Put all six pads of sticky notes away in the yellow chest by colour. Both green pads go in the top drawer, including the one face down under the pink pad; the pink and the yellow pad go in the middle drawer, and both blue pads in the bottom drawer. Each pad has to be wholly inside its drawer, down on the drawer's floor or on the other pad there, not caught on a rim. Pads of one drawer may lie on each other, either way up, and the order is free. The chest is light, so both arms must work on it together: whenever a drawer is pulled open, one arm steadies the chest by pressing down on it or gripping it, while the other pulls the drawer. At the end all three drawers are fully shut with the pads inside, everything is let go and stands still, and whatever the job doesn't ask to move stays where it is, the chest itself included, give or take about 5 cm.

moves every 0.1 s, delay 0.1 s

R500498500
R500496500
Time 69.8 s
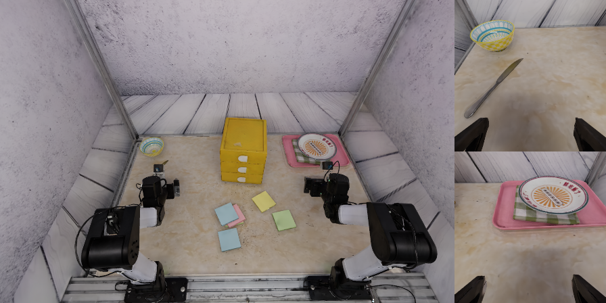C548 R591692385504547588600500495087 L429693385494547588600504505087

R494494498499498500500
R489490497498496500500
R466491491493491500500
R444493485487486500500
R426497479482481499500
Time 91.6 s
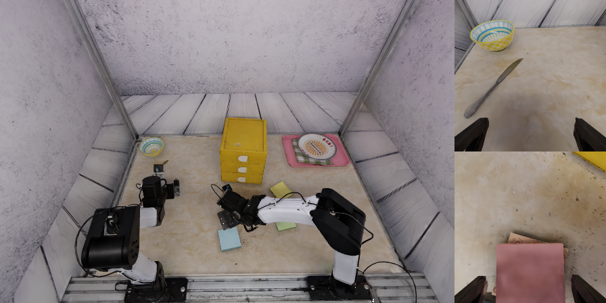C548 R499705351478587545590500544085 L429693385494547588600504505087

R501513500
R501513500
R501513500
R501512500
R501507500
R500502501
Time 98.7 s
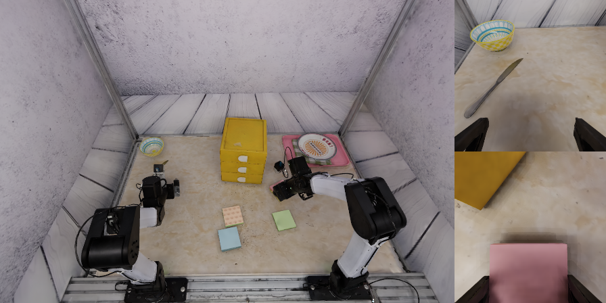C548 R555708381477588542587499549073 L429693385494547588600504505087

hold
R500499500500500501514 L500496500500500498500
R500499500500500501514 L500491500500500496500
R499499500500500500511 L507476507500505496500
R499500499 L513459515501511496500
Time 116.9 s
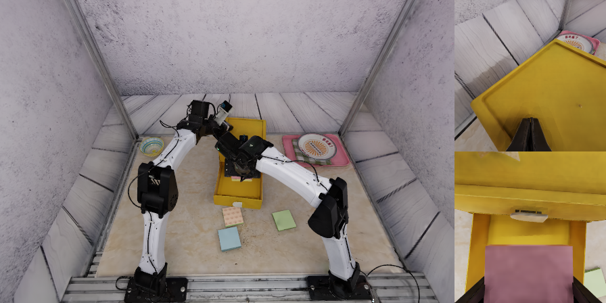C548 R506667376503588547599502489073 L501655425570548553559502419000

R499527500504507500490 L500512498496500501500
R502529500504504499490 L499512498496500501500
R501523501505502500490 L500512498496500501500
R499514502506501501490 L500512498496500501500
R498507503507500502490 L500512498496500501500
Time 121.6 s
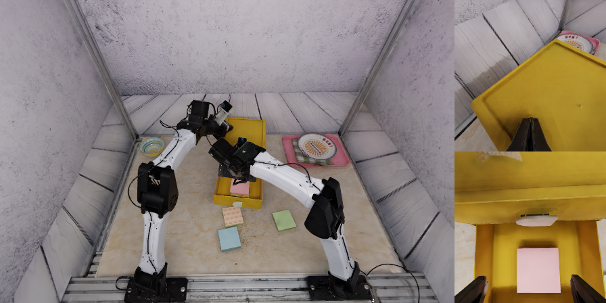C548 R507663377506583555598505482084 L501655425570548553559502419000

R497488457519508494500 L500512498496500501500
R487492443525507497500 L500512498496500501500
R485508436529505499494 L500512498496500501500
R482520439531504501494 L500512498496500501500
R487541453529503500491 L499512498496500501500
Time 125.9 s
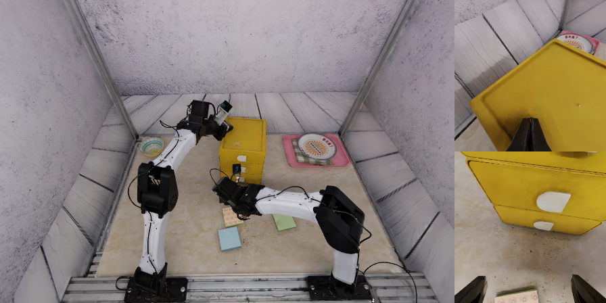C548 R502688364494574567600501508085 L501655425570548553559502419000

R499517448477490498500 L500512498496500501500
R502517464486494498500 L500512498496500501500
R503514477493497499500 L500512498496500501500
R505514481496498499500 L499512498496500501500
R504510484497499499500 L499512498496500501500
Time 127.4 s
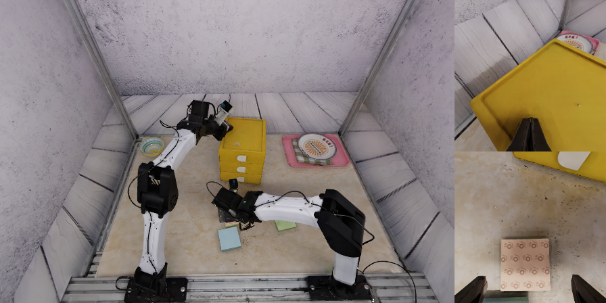C548 R502697351490586550599502516085 L501655425570548553559502419000

R500495500 L500512498496500501500
R500497500 L500512498496500501500
L500512498496500501500
L500512498496500501500
L500512498496500501500
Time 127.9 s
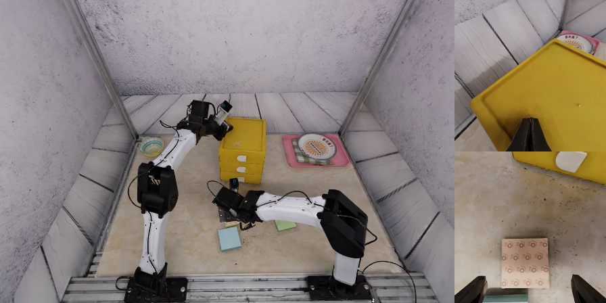C548 R502696351490586550599502516085 L501655425570548553559502419000

R494511502 L500512498496500501500
R489521505500499500500 L500512498496500501500
R489530505499499499500 L500512498496500501500
R490539504498499497500 L499512498496500501500
R494538503497499496500 L499512498496500501500
R496533502498499496500 L500512498496500501500
R497526502499499497500 L500512498496500501500
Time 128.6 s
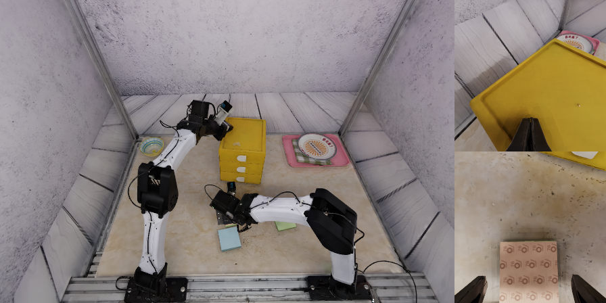C548 R500704352491587549599501517085 L501655425570548553559502419000

R498523502499499497500 L500512498496500501500
R499520501499499497500 L499512498496500501500
R499519501499499497500 L500512498496500501500
R499517501499499497500 L500512498496500501500
R499516501499499497500 L500512498496500501500
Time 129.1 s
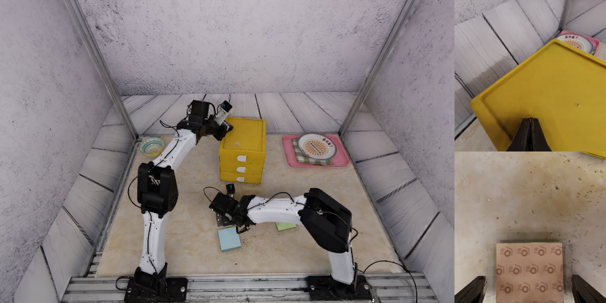C548 R499707352492587548599500517085 L501655425570548553559502419000

R500514501499499497500 L500512498496500501500
R499513501 L500512498496500501500
R499513501 L500512498496500501500
R499513501 L499512498496500501500
R499510501 L499512498496500501500
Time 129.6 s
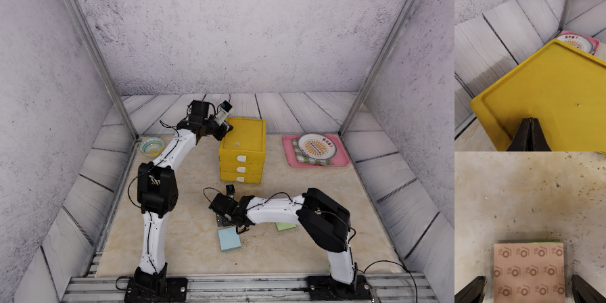C548 R500710352494588547599498517085 L501655425570548553559502419000

R498504502 L500512498496500501500
R498499502 L500512498496500501500
R498499502 L500512498496500501500
R499499501 L500512498496500501500
L500512498496500501500
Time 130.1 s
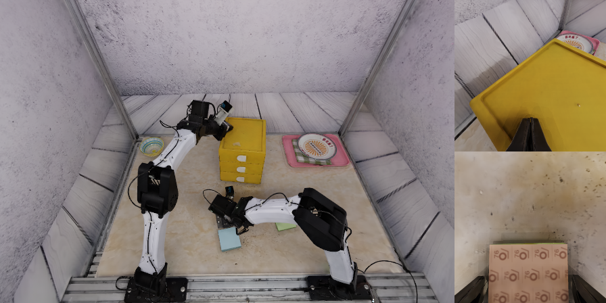C548 R500711352494588547598498518085 L501655425570548553559502419000

R499499501500500500469 L500512498496500501500
R499499501500500500469 L499512498496500501500
R500500501500500500482 L499512498496500501500
R500499500500501500482 L500512498496500501500
R500499500500501500482 L500512498496500501500
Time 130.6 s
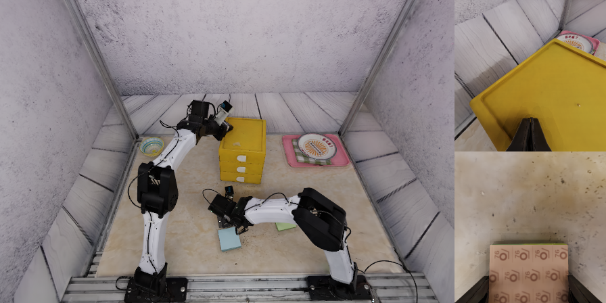C548 R499711352494588547598498518073 L501655425570548553559502419000

L500512498496500501500
L500512498496500501500
R498493501501501502490 L500512498496500501500
R496486503502500504490 L500512498496500501500
R496473501502500504490 L500512498496500501500
R497459499502501504490 L500512498496500501500
R509452493501500503490 L499512498496500501500
R521449487501500502490 L499512498496500501500
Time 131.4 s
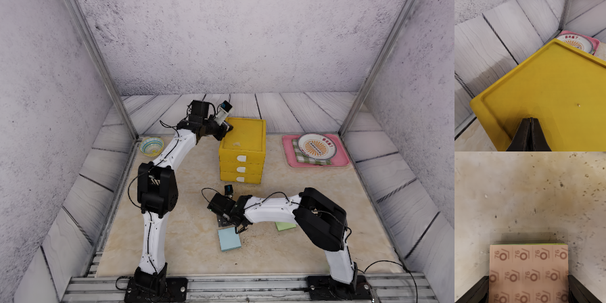C548 R499706352493588547598498518073 L501655425570548553559502419000

R547459484 L500512498496500501500
R570474483499499498490 L500512498496500501500
R586487484498499496490 L500512498496500501500
R588489489 L500512498496500501500
R584488487 L500512498496500501500
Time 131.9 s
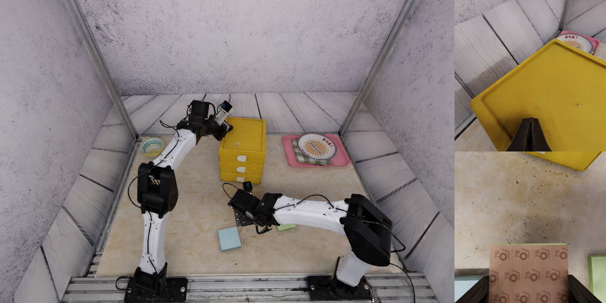C548 R523694346494588547599498517073 L501655425570548553559502419000

R580488482500497501490 L500512498496500501500
R576488477500496501490 L499512498496500501500
R574490474500495500490 L500512498496500501500
R553498480500495499490 L500512498496500501500
R533506486499494499490 L500512498496500501500
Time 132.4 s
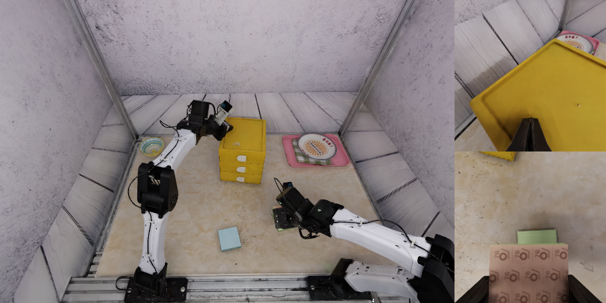C548 R554687340492586550599501515073 L501655425570548553559502419000

R512517492497494498490 L500512498496500501500
R504522495496495498490 L499512498496500501500
R500518498498497499490 L500512498496500501500
R497513502 L500512498496500501500
R498507503 L500512498496500501500
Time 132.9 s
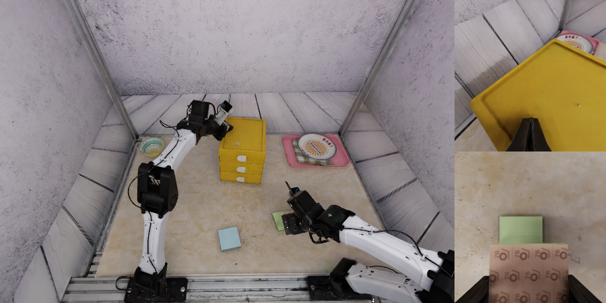C548 R557694337494589545598497519073 L501655425570548553559502419000

R498503503502499503490 L499512498496500501500
R499502502502500502490 L499512498496500501500
R499502501 L500512498496500501500
R500503501 L500512498496500501500
R500503501 L500512498496500501500
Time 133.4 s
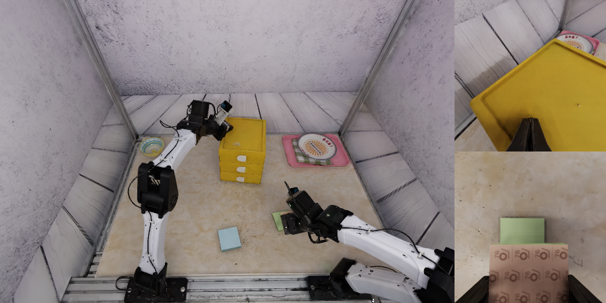C548 R556694338493589546598498520073 L501655425570548553559502419000

L500512498496500501500
L500512498496500501500
L500512498496500501500
L500512498496500501500
L500512498496500501500
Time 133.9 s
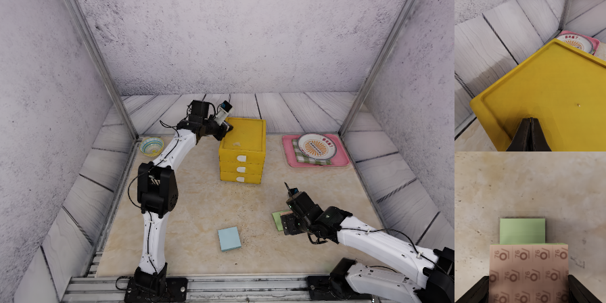C548 R556695338492588547598498520073 L501655425570548553559502419000

L500512498496500501500
L499512498496500501500
L499512498496500501500
R494500508501500501490 L500512498496500501500
R488500518503499503490 L500512498496500501500
R483504526503499503490 L500512498496500501500
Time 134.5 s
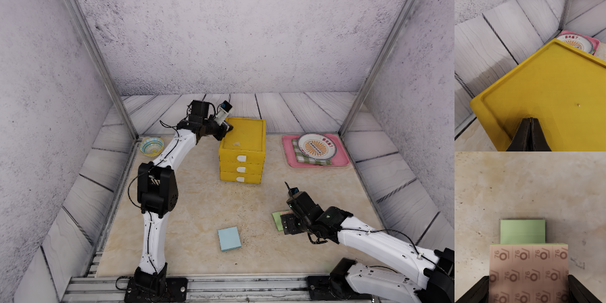C548 R556695340492588547598499519073 L501655425570548553559502419000

R481506530504499503490 L499512498496500501500
R483509526504499503490 L500512498496500501500
R485509523504499503490 L500512498496500501500
R490511516503499502490 L500512498496500501500
R495516509501499500490 L499512498496500501500
